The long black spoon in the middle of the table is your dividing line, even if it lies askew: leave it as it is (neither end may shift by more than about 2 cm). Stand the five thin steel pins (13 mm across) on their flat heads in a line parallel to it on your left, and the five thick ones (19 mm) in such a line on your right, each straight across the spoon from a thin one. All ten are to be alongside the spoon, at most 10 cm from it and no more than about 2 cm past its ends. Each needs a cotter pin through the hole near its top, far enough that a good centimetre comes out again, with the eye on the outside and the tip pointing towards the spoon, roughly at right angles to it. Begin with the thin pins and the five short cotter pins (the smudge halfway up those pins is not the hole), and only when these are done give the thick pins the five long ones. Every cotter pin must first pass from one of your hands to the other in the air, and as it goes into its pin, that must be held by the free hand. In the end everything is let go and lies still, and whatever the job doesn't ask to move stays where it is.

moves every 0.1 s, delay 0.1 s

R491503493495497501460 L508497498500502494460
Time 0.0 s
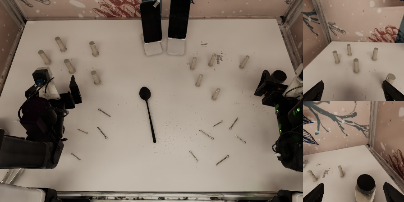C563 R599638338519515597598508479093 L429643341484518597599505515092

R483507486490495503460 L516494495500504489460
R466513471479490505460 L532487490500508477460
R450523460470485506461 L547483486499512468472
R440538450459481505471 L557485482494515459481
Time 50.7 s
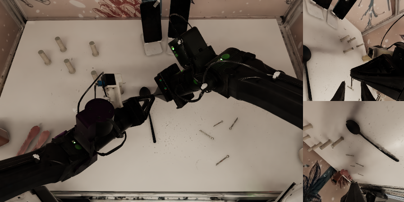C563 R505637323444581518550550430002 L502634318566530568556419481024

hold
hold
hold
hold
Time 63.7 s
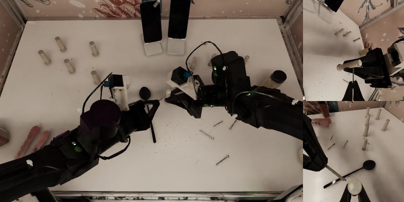C563 R513641321417551522526500597013 L507631313570532564556420479002

L502496502
L501497501
L501497501
L501498501
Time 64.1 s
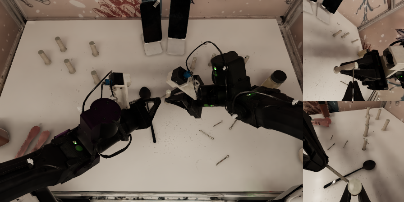C563 R513641321417551522526500597013 L508629314571530564555419478002

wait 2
L501500500
L502500501
L502500502
L502500502
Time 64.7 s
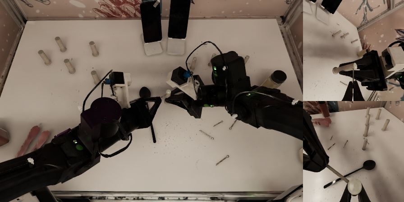C563 R513641321417551522526500597013 L508629314571530564554419478002

hold
hold
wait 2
L500501500503500497499
L500503501506500494499
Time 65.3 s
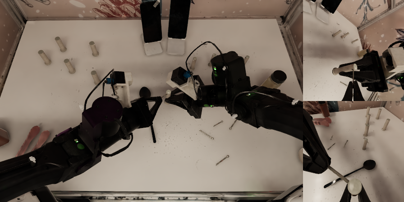C563 R514641321417551522526500597013 L508629315571530564554419478002

L500504501509500491499
L499505500511501488499
R498499499 L499504500512501487499
R497498498 L499503500512501487499
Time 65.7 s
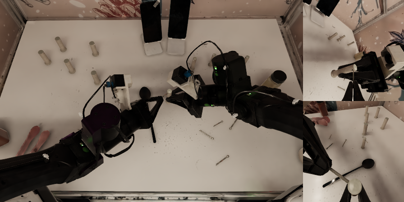C563 R514642322418552523527500596013 L509631316573519566547416472002

R497497498 L500501500512501488499
R497496498 L500500500511501490499
R498496499 L500499501508500492499
R498497500 L500498501506500495499
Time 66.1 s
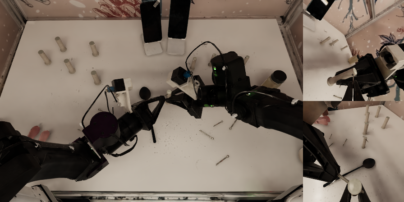C563 R514642322418552523527500596013 L511632317575504566537415463002

R499497501 L501498501504500497499
R500498501 L502498503
L503499503
L503500503
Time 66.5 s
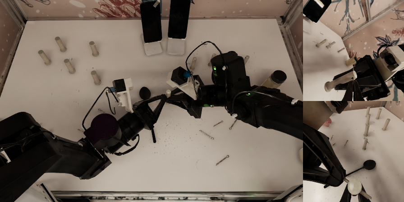C563 R513641321417551522526500597013 L512631318575498566533415460002

L502501501
hold
L500502499
L500502499
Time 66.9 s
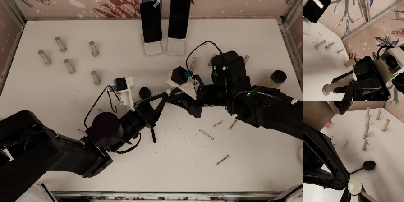C563 R513641322416550522525500597013 L513631319575498566533415459002

L500502499
L500502499
L500502499
L500502499
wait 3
